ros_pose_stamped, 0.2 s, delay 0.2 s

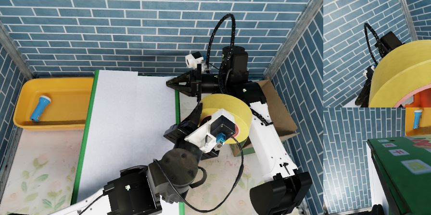R 423 -53 396, 12 98 -17, -4 -17 -99, 0. L 261 -111 510, 90 -43 0, -39 -82 -43, 24. Camera -5 5 963, 52 -5 -85, -2 -100 4
right_pose: {position: {x: 0.4228, y: -0.0532, z: 0.3963}, orientation: {x: -0.764, y: 0.052, z: -0.034, w: 0.643}}
right_gripper: {position: 0.0000}
left_pose: {position: {x: 0.2612, y: -0.1109, z: 0.5100}, orientation: {x: 0.640, y: -0.304, z: 0.706, w: 0.000}}
left_gripper: {position: 0.0240}

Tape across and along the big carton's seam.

right_pose: {position: {x: 0.4284, y: -0.0529, z: 0.3663}, orientation: {x: -0.776, y: 0.091, z: -0.006, w: 0.624}}
left_pose: {position: {x: 0.3184, y: -0.0668, z: 0.5682}, orientation: {x: 0.534, y: -0.436, z: 0.708, w: 0.154}}
left_gripper: {position: 0.0000}
